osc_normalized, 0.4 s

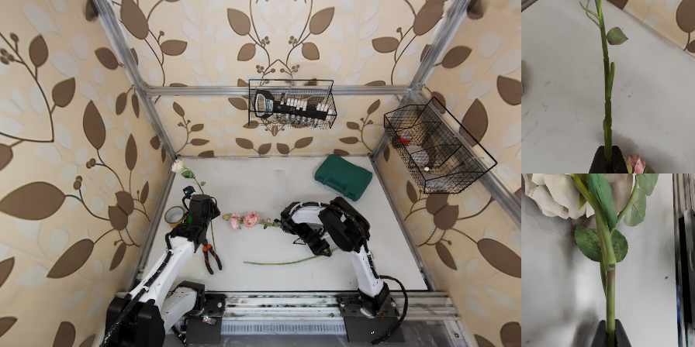R 180 -199 24, -34 -69 -64, -81 -14 58, 3. L 320 284 166, 78 9 -61, 37 -87 34, 2. Camera -126 65 905, 64 1 -77, 0 -100 -1

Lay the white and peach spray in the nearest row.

[0.106, 0.023, -0.022, 0.041, -0.140, 0.070, 1.00, 0.028, -0.069, 0.002, -0.012, -0.002, -0.147, 1.00]
